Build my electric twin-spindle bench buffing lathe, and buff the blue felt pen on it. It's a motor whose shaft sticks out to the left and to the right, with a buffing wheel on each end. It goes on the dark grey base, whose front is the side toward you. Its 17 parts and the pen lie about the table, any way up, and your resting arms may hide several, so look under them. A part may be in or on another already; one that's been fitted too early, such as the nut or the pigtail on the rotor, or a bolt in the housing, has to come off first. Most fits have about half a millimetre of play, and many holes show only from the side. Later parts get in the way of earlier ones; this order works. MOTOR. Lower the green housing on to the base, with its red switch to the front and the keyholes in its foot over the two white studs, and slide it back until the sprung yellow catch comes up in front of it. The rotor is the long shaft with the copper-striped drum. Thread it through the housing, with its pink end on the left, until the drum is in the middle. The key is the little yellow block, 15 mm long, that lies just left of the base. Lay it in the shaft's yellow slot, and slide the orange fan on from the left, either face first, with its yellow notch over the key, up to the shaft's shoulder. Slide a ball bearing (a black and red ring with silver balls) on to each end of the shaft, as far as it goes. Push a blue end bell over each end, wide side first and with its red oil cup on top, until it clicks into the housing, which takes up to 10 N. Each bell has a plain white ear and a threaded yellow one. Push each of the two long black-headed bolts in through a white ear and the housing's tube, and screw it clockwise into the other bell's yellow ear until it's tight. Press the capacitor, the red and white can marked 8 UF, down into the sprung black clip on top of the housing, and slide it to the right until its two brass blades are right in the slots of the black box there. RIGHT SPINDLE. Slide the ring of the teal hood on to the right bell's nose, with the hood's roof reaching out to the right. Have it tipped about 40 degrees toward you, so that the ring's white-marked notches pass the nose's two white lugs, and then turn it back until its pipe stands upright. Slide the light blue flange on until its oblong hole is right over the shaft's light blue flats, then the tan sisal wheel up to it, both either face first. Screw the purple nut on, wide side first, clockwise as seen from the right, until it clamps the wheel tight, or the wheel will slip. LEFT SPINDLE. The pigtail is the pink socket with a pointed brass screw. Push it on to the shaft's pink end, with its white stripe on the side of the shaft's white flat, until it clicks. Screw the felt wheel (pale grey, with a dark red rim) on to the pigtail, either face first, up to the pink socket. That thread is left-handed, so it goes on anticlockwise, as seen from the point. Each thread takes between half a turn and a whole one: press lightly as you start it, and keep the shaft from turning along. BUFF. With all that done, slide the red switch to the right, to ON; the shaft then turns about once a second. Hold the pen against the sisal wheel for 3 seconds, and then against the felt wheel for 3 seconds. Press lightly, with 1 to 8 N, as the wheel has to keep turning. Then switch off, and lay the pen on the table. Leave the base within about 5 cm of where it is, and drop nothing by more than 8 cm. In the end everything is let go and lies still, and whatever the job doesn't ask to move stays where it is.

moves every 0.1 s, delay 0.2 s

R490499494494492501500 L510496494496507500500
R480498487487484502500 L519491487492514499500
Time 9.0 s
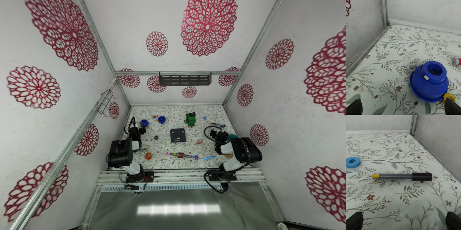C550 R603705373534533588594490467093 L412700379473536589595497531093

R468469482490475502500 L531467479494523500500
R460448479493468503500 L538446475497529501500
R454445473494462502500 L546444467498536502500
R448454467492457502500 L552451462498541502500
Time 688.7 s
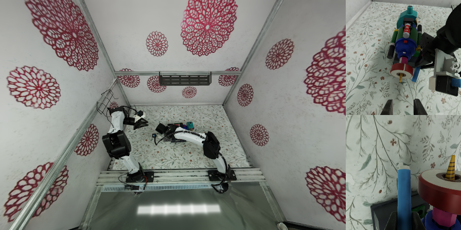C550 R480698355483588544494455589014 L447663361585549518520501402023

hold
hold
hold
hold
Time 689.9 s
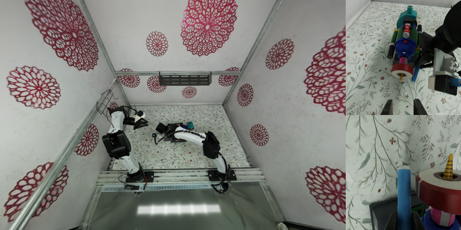C550 R481697357483588544494455589014 L447663361585549518520501402023

R498495507
R498495506
R498495506
R498495506
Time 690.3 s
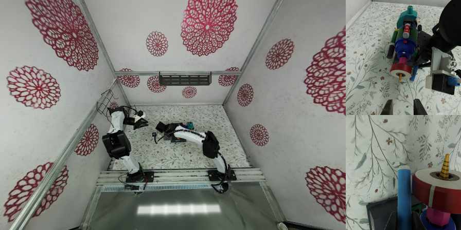C550 R481697357484588544494455589014 L447663361585549518520501402023

R498495505
R499496505
R499496505
R499496504
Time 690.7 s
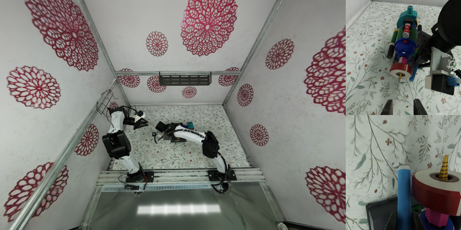C550 R480697358483589543494455589014 L447663361585549518520501402023

R499496504
R499496504
R499496504
R499496504
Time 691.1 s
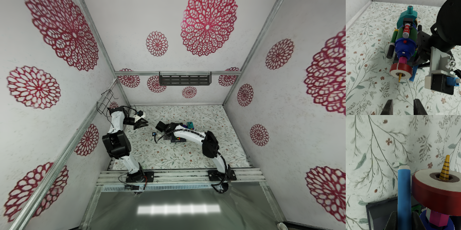C550 R480697358484589543494456589014 L447663361585549518520501402023

R498496503
R498496503
R498497503
R498497502
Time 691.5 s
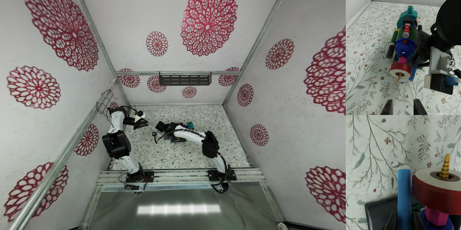C550 R481697358484589543494455589014 L447663361585549518520501402023

R498497502
R499497502
R499497502
R499497502
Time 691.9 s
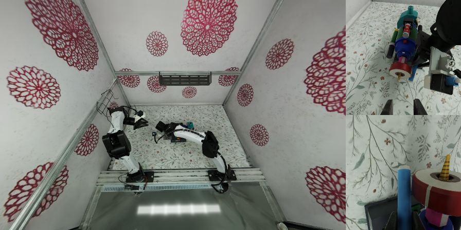C550 R480697358484589543494455589014 L447663361585549518520501402023

R499497502
R499497502
R499497503
R499497502
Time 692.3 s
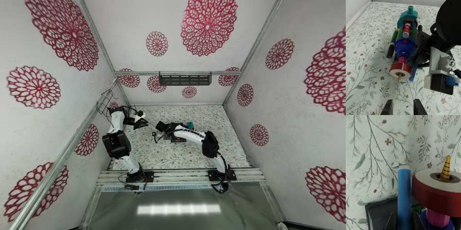C550 R480697358484589543494455589014 L447663361585549518520501402023

R499497502
R500497502
R500498501
R499498501
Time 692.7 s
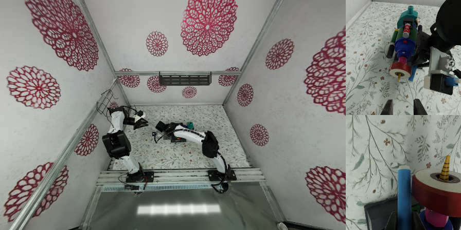C550 R480697358484588544494455589014 L447663361585549518520501402023

R499498501
R500498501
R500498501
R500498501
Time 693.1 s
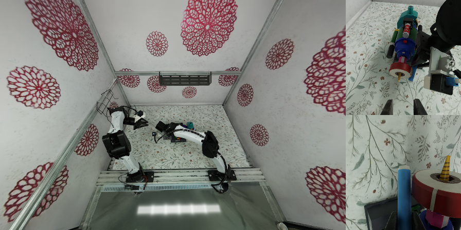C550 R480697358484589543494455589014 L447663361585549518520501402023

R500497504
R500497506
R500498505
R500498504
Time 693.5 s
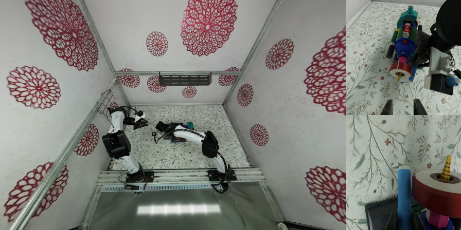C550 R480697358483589543494455589014 L447663361585549518520501402023

R500498503
R500499502
hold
R501500501
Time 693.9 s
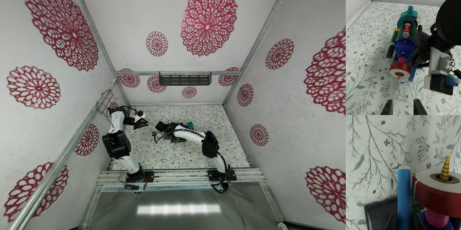C550 R480697358483588544494455589014 L447663361585549518520501402023

hold
hold
hold
R501500500
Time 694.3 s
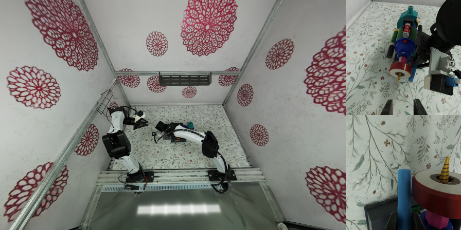C550 R480697358483588543494455589014 L447663361585549518520501402023

hold
hold
hold
R500498499
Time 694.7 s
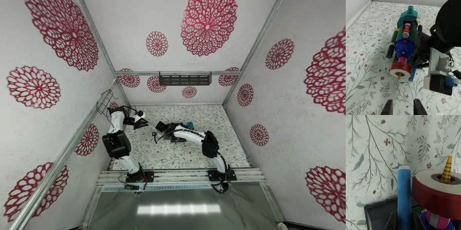C550 R480698358484588544494455589014 L447663361585549518520501402023

R500497499
R499497499
R499497499
R500497499
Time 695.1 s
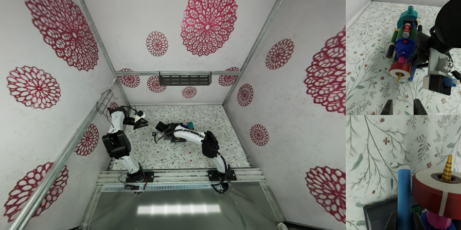C550 R480698358484588544495454589014 L447663361585549518520501402023

R500497498
R500497498
R501497498
R501497499
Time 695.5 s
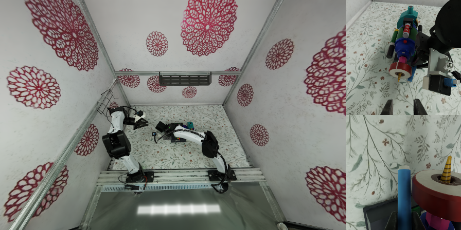C550 R480698358483588545495454589014 L447663361585549518520501402023

R501498499
R501498499
R501498499
R500498499
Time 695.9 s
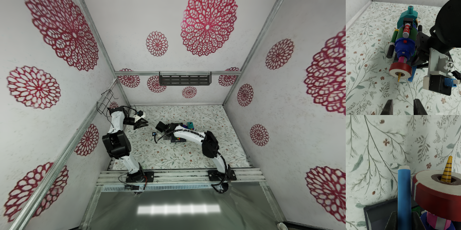C550 R480698358483588544495455589014 L447663361585549518520501402023

R500498500
hold
hold
hold
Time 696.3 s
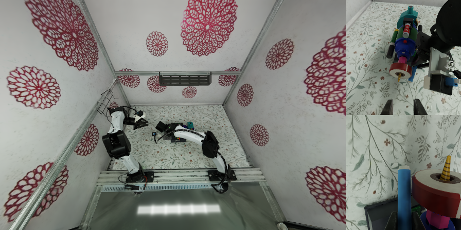C550 R480697358483588544495455589014 L447663361585549518520501402023

hold
hold
hold
hold
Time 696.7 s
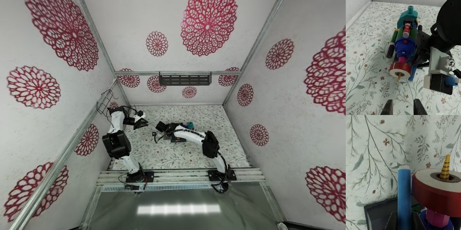C550 R480697358483588544495454589014 L447663361585549518520501402023

hold
hold
hold
hold
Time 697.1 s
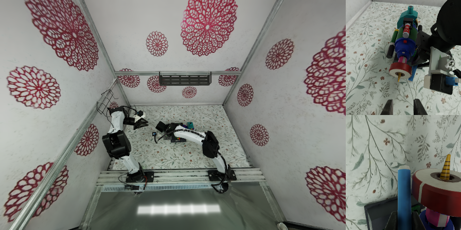C550 R480697358483588544495455589014 L447663361585549518520501402023

hold
hold
hold
hold
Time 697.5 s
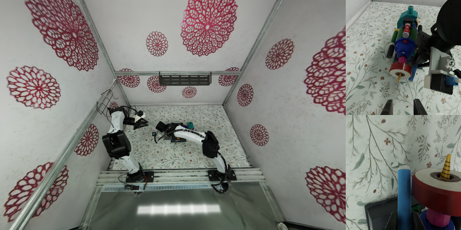C550 R480697358483588544494455589014 L447663361585549518520501402023

hold
hold
hold
hold
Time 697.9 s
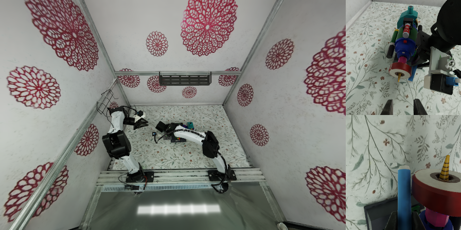C550 R480697358483588544495454589014 L447663361585549518520501402023

hold
hold
hold
hold
